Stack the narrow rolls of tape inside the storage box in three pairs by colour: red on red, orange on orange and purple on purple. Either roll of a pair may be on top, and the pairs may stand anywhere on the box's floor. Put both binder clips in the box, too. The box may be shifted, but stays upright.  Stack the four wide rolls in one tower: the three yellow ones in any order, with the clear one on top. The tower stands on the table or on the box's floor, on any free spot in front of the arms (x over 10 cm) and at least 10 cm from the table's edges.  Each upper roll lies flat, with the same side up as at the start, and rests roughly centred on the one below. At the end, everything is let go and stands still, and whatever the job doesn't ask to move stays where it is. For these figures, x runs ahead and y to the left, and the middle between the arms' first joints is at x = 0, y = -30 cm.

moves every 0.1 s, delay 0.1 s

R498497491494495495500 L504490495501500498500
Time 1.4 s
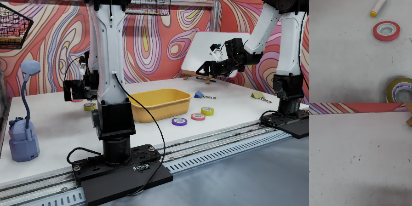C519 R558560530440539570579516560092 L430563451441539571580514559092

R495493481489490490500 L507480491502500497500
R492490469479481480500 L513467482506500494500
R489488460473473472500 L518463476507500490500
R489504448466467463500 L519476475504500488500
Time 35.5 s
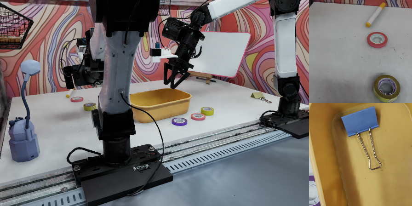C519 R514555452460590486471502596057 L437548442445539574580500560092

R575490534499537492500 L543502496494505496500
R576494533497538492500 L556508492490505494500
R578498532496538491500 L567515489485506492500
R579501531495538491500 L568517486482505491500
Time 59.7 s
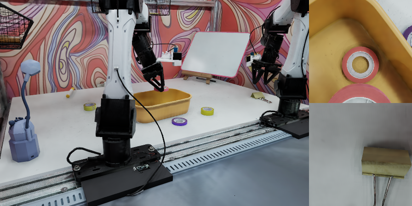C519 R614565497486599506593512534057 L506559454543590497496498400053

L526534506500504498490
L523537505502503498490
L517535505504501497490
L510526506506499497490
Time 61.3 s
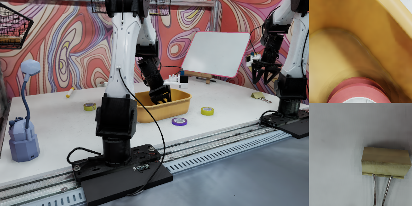C519 R614565497486599506593512534057 L513578454545589497492500400053

L501499500
hold
hold
L500499500500501500514
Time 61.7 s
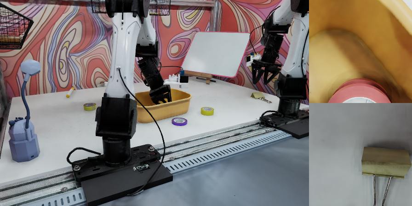C519 R614565497486599506593512534057 L513578454545589497493501400053

L500499500500501500508
L500499500500501500505
hold
hold
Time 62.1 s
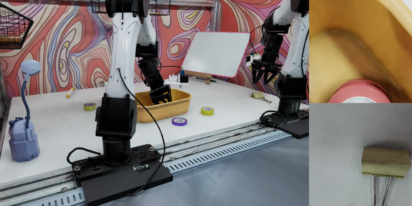C519 R614565497486599506593512534057 L514578454545589497493501400061

hold
hold
L500486501
L500472503500500500500
L500454504501498500500
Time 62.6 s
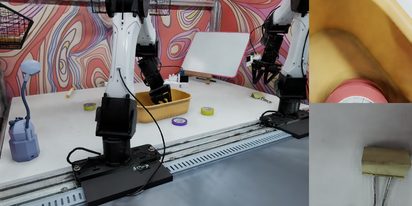C519 R614565497486599506593512534057 L513577454545589496492499400061

L500441502502496500500
L500439496501478501500
L500442492500461503500
L502461485498449504500
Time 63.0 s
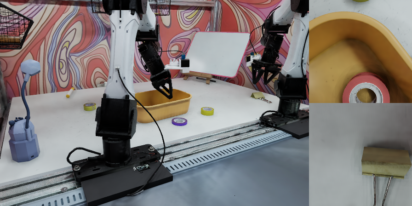C519 R614565497486599506593512534057 L514562455546589502501501400061

L502479482496443505500
L501496483496437505519
L501502487498433505519
L499503490500429505511
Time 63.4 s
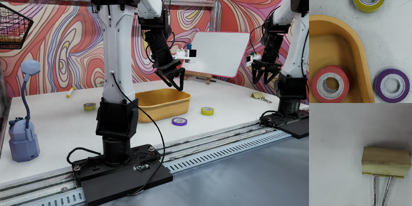C519 R614565497486599506593512534057 L518556444536592515546496411074

L499501494502427504500
L497504496503425503500
L496508494503424503500
L495511490504424502500
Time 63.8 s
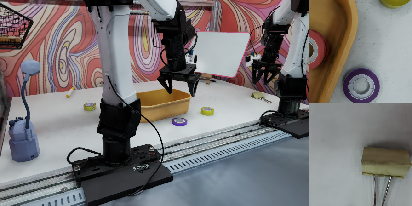C519 R614565497486599506593512534057 L522559435517595525588497452080

L494514486503424503500
L491516486503433503500
L491514488504442503500
L491503499507460502500
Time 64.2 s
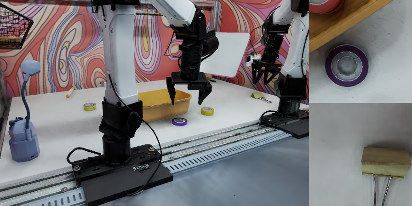C519 R614565497486599506593512534057 L525565427496597525599501512080

L492496507508474501500
L492493511508485501500
L493492511507491502500
L494493511507494502500
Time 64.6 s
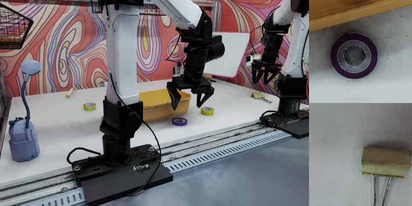C519 R614565497486599506593512534057 L525566425491597524594500534080

L494493511507495503500
L495494509506496502500
L496495507505498502500
L498497504503499501500
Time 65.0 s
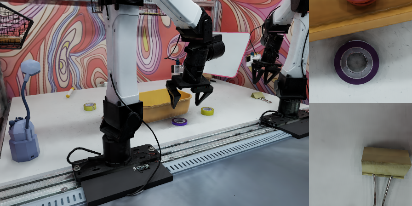C519 R614565497486599506593512534057 L524565427488595528592500538080

L499498503
L500498501
hold
hold
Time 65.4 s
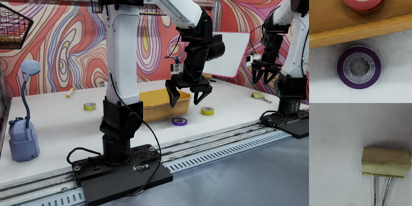C519 R614565497486599506593512534057 L523565427487595529592501539080

hold
hold
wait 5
L501509512
L500516524501500500500
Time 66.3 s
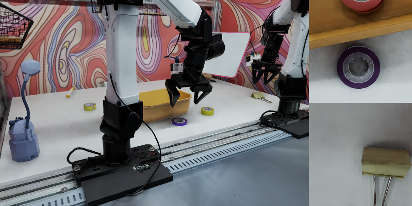C519 R614565497486599506593512534057 L523565428487595530592500539080

L496532523500500501500
L494545515498501503500
L495543504498502502500
L496537498499503501500
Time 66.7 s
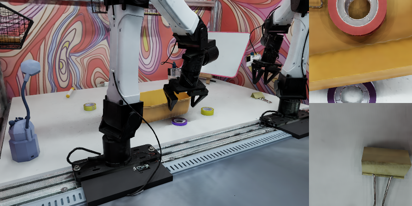C519 R614565497486599506593512534057 L521572434486594531591499542080

L499527498
L501521499501502499500
L500520498501501499500
L497522496
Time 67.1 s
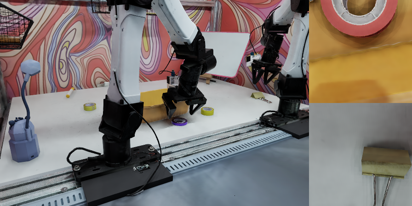C519 R614565497486599506593512534057 L521577434488594532591498541080

L494523492
L493522491498501502500
L493519491497501502465
L494515493497501503465
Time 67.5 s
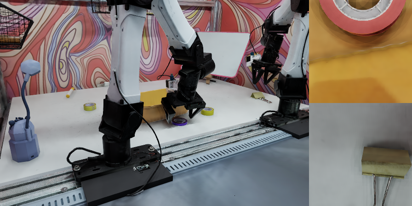C519 R614565497486599506593512534057 L521581434489594534591496541072

L496512494497501502481
L495512494497501503493
L495512494497501503493
L495512493497501503493
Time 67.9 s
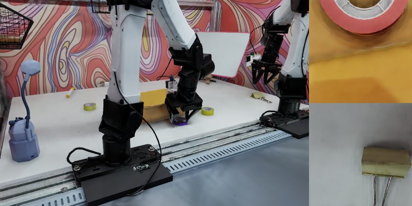C519 R614565497486599506593512534057 L521581434490593534591495540053

L497494494496502504490
L500476495496502505490
L500460496496502504490
L501447497498501502490
L501449486
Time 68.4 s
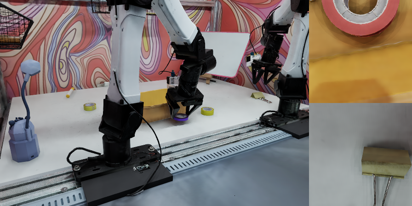C519 R614565497486599506593512534057 L521575435488594532592498540053

L501455474498501502490
L499464473497501503490
L495469479497500503490
L485475502498499502490
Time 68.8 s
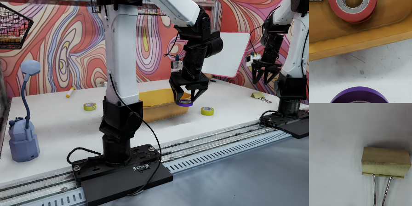C519 R614565497486599506593512534057 L524562430489594532593498537052

L478480520
L468486543499500501490
L464490556499504500490
L466498560498507500490
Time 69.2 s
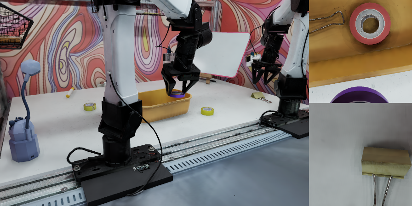C519 R614565497486599506593512534057 L515557438486594531591500541052

L470505558498509500490
L483505546499510499490
L491503536500509498490
L501498522501508498490
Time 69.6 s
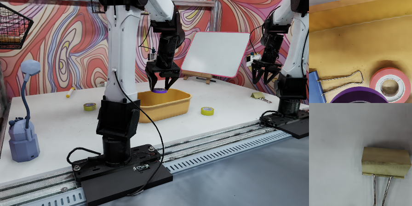C519 R614565497486599506593512534057 L502560454485595527592503540052

L505496513502506498490
L506496508502504498490
L505496506501502498490
L505496505
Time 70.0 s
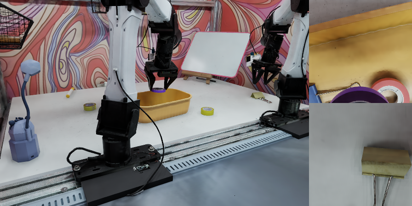C519 R614565497486599506593512534057 L502560457487595528593502536052

L505496505
L503497504
L502499502
hold
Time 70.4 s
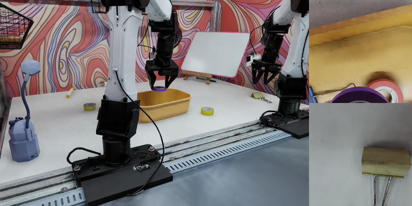C519 R614565497486599506593512534057 L503559458489595529594501535052

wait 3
L499506507501500500490
L498511514
L495526521501500501490
L493537525501500502490
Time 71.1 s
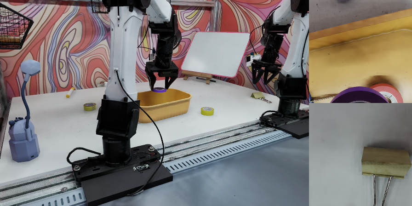C519 R614565497486599506593512534057 L503561460488595528594501535052

L494541520
L495541513503500500490
L496533504504500500490
L497527500505500499490
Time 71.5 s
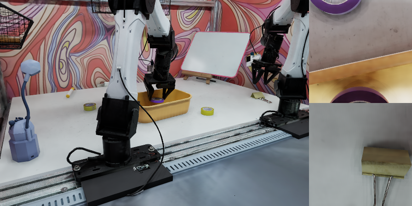C519 R614565497486599506593512534057 L501574465487595528593502535052

L500519501505500499490
L501514502505500499490
L501508502504500499490
L500506500
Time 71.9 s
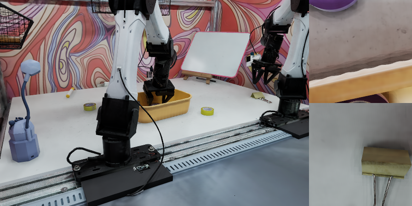C519 R614565497486599506593512534057 L501579466488594531594500535052

L499506498
L499506496
L498506495
L499505495
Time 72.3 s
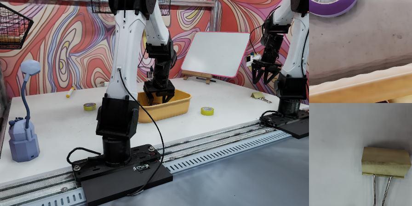C519 R614565497486599506593512534057 L501580466489594533594498535052

L499502498
hold
hold
hold
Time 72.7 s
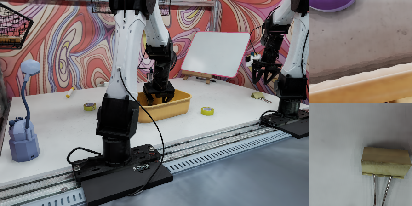C519 R614565497486599506593512534057 L501580466489594533594499535052

L500500498499500500514
L499500498499500500508
L499500499499500500505
hold
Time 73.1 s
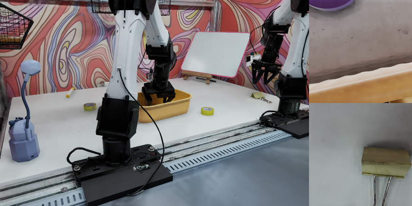C519 R614565497486599506593512534057 L500580465489594533594499535062

hold
hold
hold
L501484502
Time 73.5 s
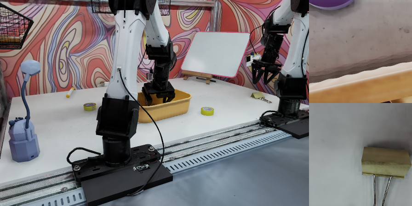C519 R614565497486599506593512534057 L500581465489594532594499535060

L502468504
L502447505
L502430504501499499500
L497434504497496499500
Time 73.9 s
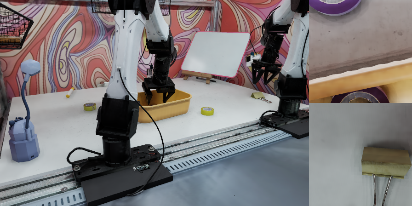C519 R614565497486599506593512534057 L501574466488594531594500535060

L492446503492494499500
L479468509486491499500
L469488514480489500500
L465514517477488499520
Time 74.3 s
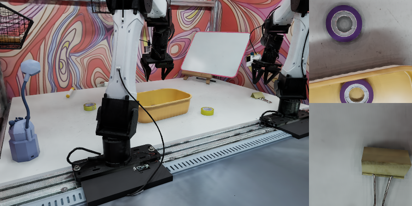C519 R614565497486599506593512534057 L498554474488595529592499540060

L467529515476489498520
L479533504480493498511
L490529499485495498500
L499515493491498498500
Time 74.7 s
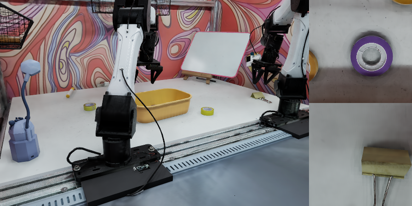C519 R614565497486599506593512534057 L486562482487599509586507551080

L503503496496499499500
L504498499
L504498500
L504498500
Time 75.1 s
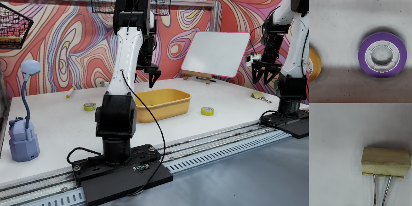C519 R614565497486599506593512534057 L485565481487599504585509551080

L504499500
L503500500
L503501500
L502503499
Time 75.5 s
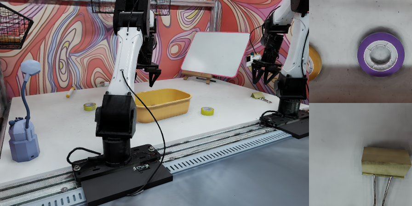C519 R614565497486599506593512534057 L485564481488599504585509551080

L502502499
hold
hold
hold
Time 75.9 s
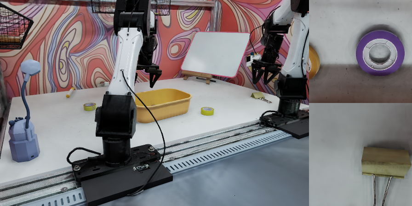C519 R614565497486599506593512534057 L486565481488599503585509551080

hold
L501508517507500499492
L501515533515500499492
L501531533516500499495
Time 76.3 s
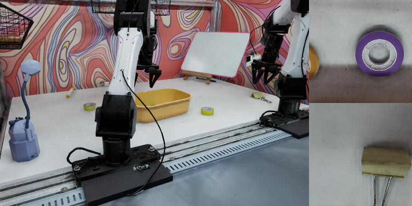C519 R614565497486599506593512534057 L486565482488599505585508552075

L499544527513500500500
L498539518510500500500
L498530515509500500500
L498521512508500501500
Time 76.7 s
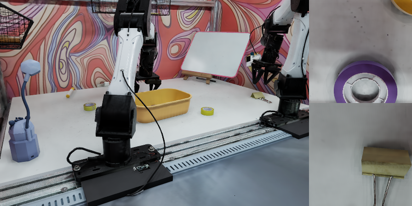C519 R614565497486599506593512534057 L486577486489599513585503552072

L497517509506500501500
L496515503503500501500
L495515497501500501500
L496512496500500502473
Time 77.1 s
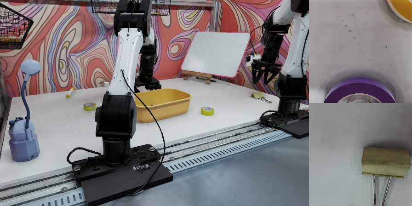C519 R614565497486599506593512534057 L487582488489598517585500552072

L496512495499500502473
L495511494498500502485
L495511494498500502492
L495511494498500502492
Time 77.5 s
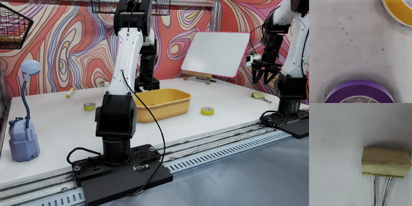C519 R614565497486599506593512534057 L487582488489598518585500552054

L495511494498500502492
L497488497
L499464501499500501490
L499441502499501500490
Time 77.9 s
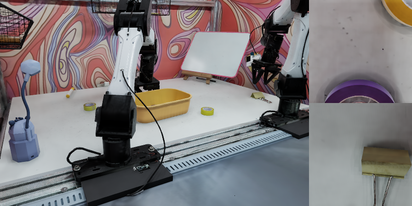C519 R614565497486599506593512534057 L487581488489598517585500552054

L499424502501502500490
L501431491498504500490
L504442479495507501490
L511458462493510501490
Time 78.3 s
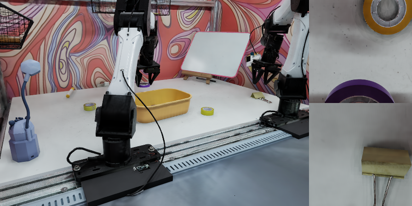C519 R614565497486599506593512534057 L487563490489598519586499552053

L520466451494513500490
L529478441495515500490
L533487439497516500490
L527497453499513499490
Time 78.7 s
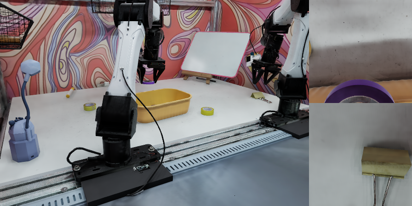C519 R614565497486599506593512534057 L493559474489599508591506542053

L520503470502510499490
L511499492505506498490
L504494502506503498490
L502487507507502498490
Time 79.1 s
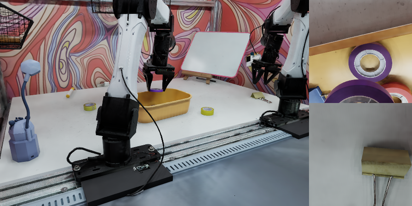C519 R614565497486599506593512534057 L500563462489599504594509532053

L501486506506502498490
L500486504505502498490
L500486503505502498490
L500488503505502498490
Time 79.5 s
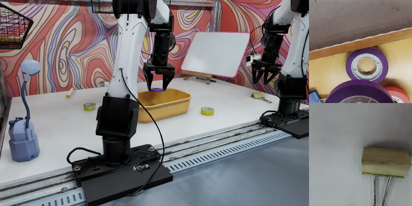C519 R614565497486599506593512534057 L501562463490599507594507532053

L500492502503501499490
L500498501
L499502500
L499503500
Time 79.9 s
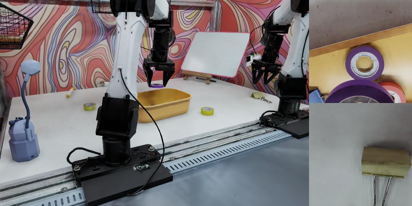C519 R614565497486599506593512534057 L501559463491599510595505531053

L499503500
L499503500
L500503500
L500503500
L500502500
L500502500
L500502500
L500502500
L500502500
L500502500
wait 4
L502511506503506500490
L504522512507512499490
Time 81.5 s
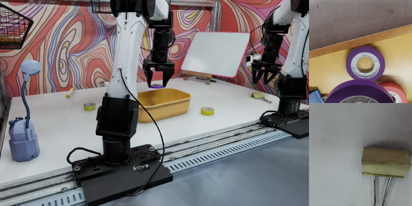C519 R614565497486599506593512534057 L501559464491599510595505531053

L502538507506512499490
L501545503506508499490
L501535505507505499490
L502524508508503498490
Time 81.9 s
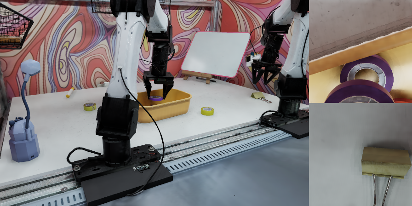C519 R614565497486599506593512534057 L500572461492599511597506523053

L503512510508502498490
L502508507506502499490
L501504505504501499490
L501501504503501500490
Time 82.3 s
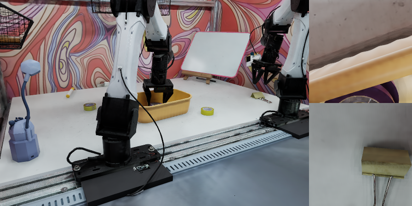C519 R614565497486599506593512534057 L500578462493599515598504522053

L501499503
hold
hold
hold
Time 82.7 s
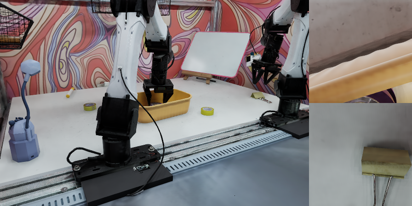C519 R614565497486599506593512534057 L501578463493598516598503522053

L500499500501501500514
L500499500501501500508
L500499500501501500505
L500498501
